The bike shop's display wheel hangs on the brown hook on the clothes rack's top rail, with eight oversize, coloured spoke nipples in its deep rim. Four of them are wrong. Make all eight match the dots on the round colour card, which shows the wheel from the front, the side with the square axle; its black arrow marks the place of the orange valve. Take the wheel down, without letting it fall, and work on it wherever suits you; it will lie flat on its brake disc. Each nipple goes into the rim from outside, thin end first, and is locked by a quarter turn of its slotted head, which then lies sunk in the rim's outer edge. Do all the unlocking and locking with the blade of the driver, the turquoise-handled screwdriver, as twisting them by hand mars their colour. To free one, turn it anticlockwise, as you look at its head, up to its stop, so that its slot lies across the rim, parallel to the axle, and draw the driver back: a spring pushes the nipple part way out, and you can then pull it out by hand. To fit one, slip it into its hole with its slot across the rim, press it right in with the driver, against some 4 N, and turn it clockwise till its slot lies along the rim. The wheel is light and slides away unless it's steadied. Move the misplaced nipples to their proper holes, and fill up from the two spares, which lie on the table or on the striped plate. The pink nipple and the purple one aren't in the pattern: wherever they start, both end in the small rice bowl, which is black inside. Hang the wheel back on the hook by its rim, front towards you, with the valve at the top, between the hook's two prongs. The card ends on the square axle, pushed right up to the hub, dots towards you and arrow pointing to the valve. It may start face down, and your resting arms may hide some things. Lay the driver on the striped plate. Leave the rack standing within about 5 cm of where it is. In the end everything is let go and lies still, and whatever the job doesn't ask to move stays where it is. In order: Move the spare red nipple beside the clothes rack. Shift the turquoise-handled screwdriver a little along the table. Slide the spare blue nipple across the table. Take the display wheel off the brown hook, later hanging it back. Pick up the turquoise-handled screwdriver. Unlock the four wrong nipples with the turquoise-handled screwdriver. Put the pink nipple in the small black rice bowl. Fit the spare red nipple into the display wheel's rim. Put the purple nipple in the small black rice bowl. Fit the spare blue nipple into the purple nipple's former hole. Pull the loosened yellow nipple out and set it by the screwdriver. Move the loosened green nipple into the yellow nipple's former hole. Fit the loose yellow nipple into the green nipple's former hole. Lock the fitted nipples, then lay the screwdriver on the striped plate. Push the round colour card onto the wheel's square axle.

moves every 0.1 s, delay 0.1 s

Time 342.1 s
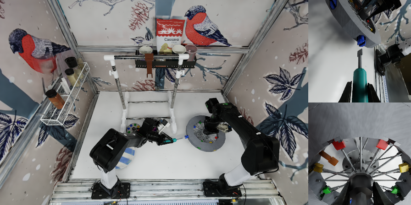C551 R586694350500600499486499401032 L531696335594532489517427433021

R493501498 L500495500
R495500499 L499495500
R497500500 L499495500
L499495500
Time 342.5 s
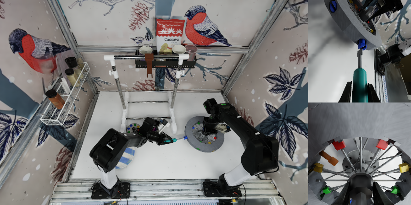C551 R584694349500600499487499401032 L531696335594533489517427434021

L499495500
L500495500
L500495500
L500495500
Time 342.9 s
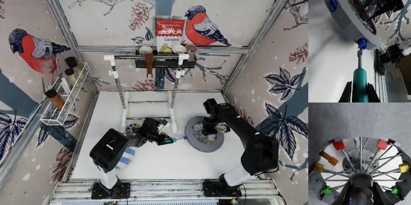C551 R584694349500600498486498401032 L531696335594533488518427434021

L500496500
L500498500
hold
hold
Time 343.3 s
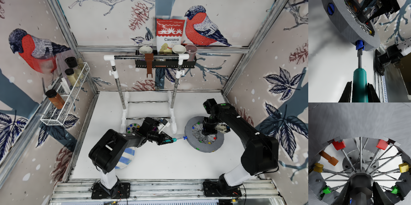C551 R584694349500600499486499401032 L531694335594532489517428433021

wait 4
R496499500
R493499499
R490499498
R489499498
R489499498
R490499498
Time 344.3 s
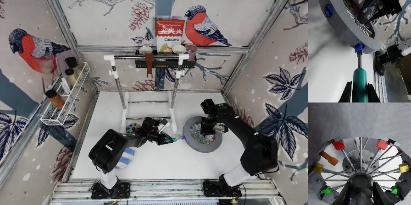C551 R581694348501600499487499401032 L530695335594533489517427434021

R491499498
R490499498
R489499497
R487499497
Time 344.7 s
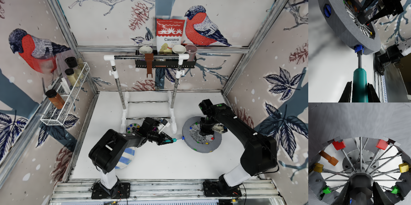C551 R580694348503600500486500401032 L530695334594533489517427434021

R485500496
R487500497499500503490
R489500497499499503490
R491500498499499503490
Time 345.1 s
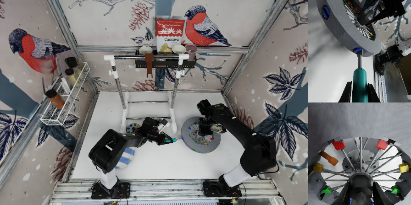C551 R578694348504600500486500401032 L530695334594533489517427434021

R492500498499499503490
R492500498499499503490
R492500498499499503490
R492500498499499503490
R493500498499499503490
R494500499499500503490
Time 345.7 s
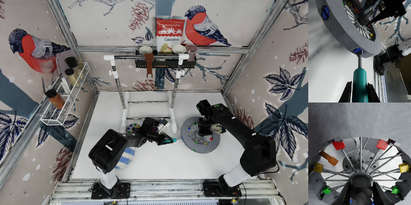C551 R577694347503600500486500401032 L530695334594533489517427434021

R496500499
R497500500
R498500500
hold
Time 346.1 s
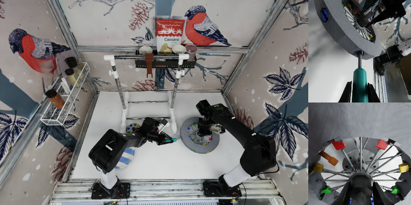C551 R576694347502600499486500401032 L531694335594533489517428433021

hold
L500500500508499502490
L499501501516499504490
L499500501522499506490
L500501501526498507490
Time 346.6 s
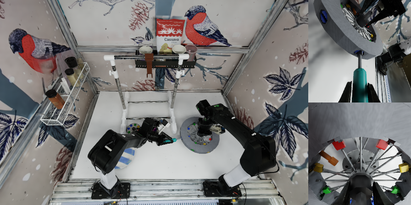C551 R576694347501600499486499401032 L530694334593535492518435426021

L500501502527498508490
L500501502528498508490
L500502503528498508490
L499502504528498508490
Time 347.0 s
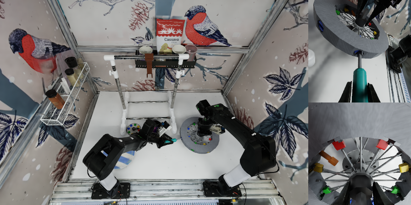C551 R576694347501600499486499401032 L530694334591542503523458412021

L499501504528498508490
L499501505529498508490
L499501504529498507490
L499500505529498507490
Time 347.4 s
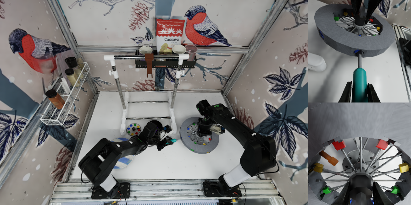C551 R576694347501600499486499401032 L530695333587546516526484405021

L499500505529498507490
L499500505528498508490
L499500505528498508490
L499499505528498508490
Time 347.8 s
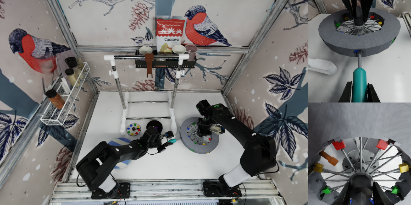C551 R576694347500600499486499401032 L530695333584546528526512404021

L499499505529497507490
L498499505529497507490
L498499506529497507490
L498498506528497507490
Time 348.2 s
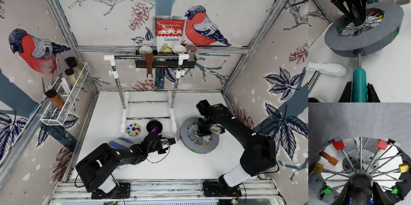C551 R576694347500600499486499401032 L530695333580543541525539411021

L499498506528497507490
L500499505528498507490
L500500505528498507490
L500499505528498507490
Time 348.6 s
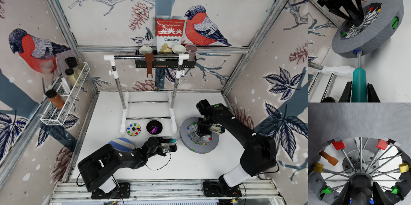C551 R576694347500600499486499401032 L530696333577536553521564426021

L498498504520498505490
L496498503512498503490
L492499502506498501490
L490501501503498500490
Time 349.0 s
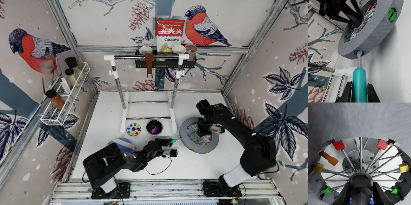C551 R575694347499600499486499401032 L529695333576530558518576437021

R503500500 L488502500
R504500501 L488503500
R505500501 L488503499
R505500501 L487504499
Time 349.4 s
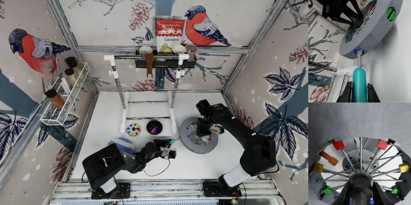C551 R574694346498600498487498401032 L527694332576527559519577439021

R505500502 L489505500
R504500501 L492506500498499502490
R503500501 L494507500497499502490
R502500501 L495508500497499502490
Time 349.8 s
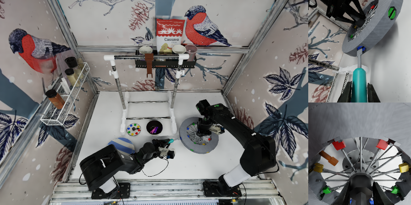C551 R575694347499600499486499401032 L526693332576526559520578440021

L495509500497499503490
L495510500497499503490
L495510500497500503490
L496509500497500503490
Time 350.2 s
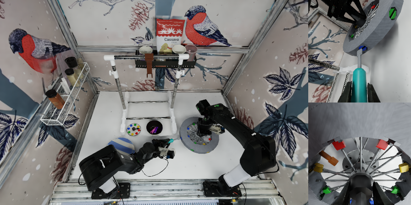C551 R575694347500600499486499401032 L525694332576527559520577440021

L498507499
L500504499
hold
hold
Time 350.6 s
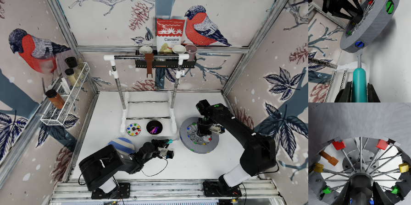C551 R575694347500600499486499401032 L524696332575530559518577438021

hold
hold
L500498500
hold
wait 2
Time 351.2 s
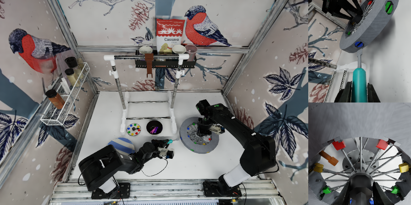C551 R575694347500600499486499401032 L524695332575529559518577438021

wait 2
L494500499
L488500497
L477496502496497497490
L471492507492495495490
L466489514486492493490
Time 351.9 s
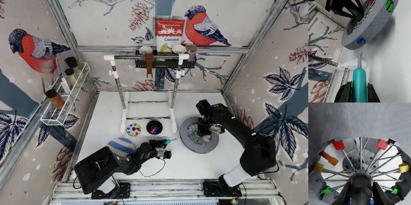C551 R575694347500600499486499401032 L518693333574528561523575438021

L466490516481492492490
L477500509483495495490
L476508505482496495490
L472509504481496495490
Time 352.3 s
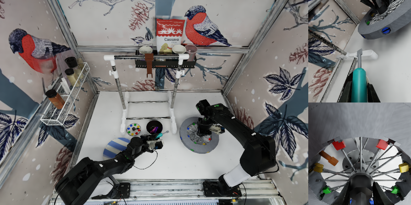C551 R575694347500600499486499401032 L508689338571530564535564432021

L473505504484496495490
L469507501484495494490
L468514495483497494490
L462518494482496494490
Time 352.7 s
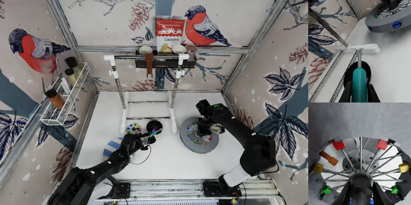C551 R575694347500600499486499401032 L497687341568532566546552428021

L460519493482496494490
L463520490483498494490
L464521488482499494490
L465523484482499493490
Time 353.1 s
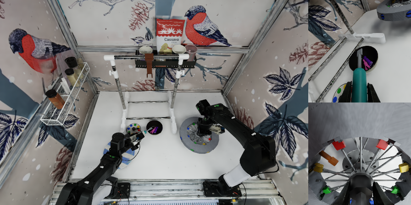C551 R575694347500600499486499401032 L481690342563536569557539427021

L467523481483500493490
L469524478484501493490
L471525476485502493490
L473526473486502493490
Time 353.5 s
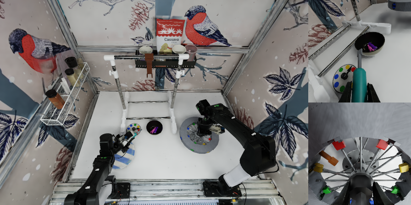C551 R575694347500600499486499401032 L467695340560541569565524428020

L474526471487502493490
L476526469487503493490
L478525469488504493490
L479520471490504493490
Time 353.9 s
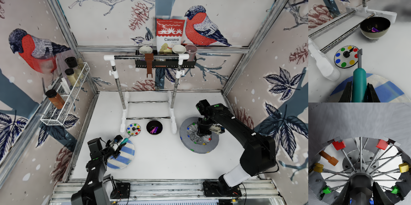C551 R575694347500600499486499401032 L454703333557548567572512431020

L490511477494506494490
L493510478496506494490
L494508480498505494490
L491510481496503493490
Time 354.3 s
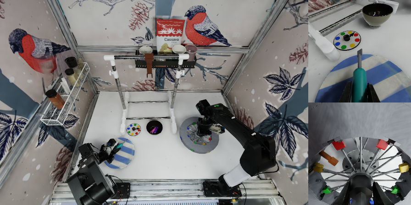C551 R575694347500600499486499401032 L446709328558551564573504431021

L497506485498503494490
L503505489500504495490
L506506491500504495490
L506507493499502494490
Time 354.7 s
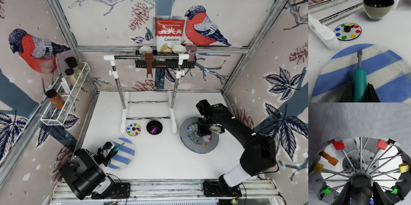C551 R575694347500600499486499401032 L443713325559552562572502431021

L506506495499502495490
L505505497500501495490
L505507497500501495490
L506507497499501495490
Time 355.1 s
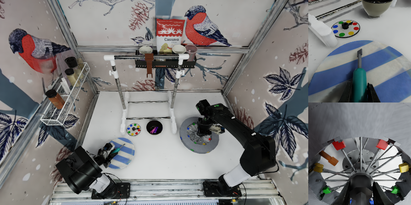C551 R575694347500600499486499401032 L443715324560552562571501430021

L507506496499501495490
L507506496499501495490
L509505495499501495490
L509503495499501495490
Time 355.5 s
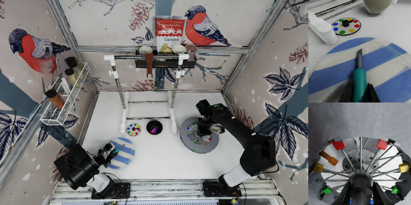C551 R575694347500600499486499401032 L442717325560551562571502430021

L509502494498501495490
L508502494497501495490
L508502494497501495490
L508502494497501495490
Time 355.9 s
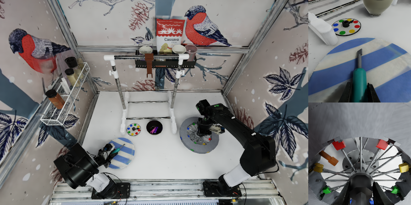C551 R575694347500600499486499401032 L442717325560550562571502430021

L508501494497500496490
L507501494497500497490
L506501495497500497490
L504501496497500498490
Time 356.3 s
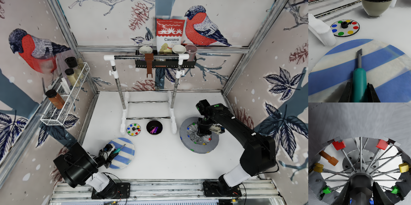C551 R575694347500600499486499401032 L444717324561549562571500430021

L503501497
L502501498
hold
hold
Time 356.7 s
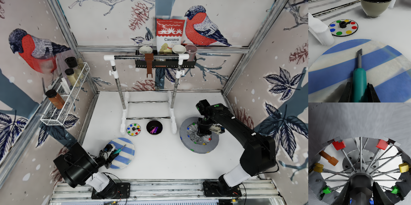C551 R575694347500600499486499401032 L444717324562549562571498430021

hold
L500501499499500500520
L499501499499500500520
L499501499500500500517
L498499502
L498499502
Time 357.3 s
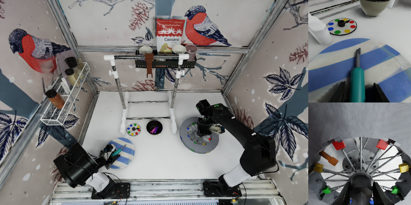C551 R575694347500600499486499401032 L445718323562550561571497430039

L498499502
R497498501501498499490 L498495502
R494496503503496497490 L498491502
R485490507507492492490 L498478502
R478485511510488488490 L497467503
R474481514513486484490 L497460506502497501500
R476479517515487482490 L499459506501495500500
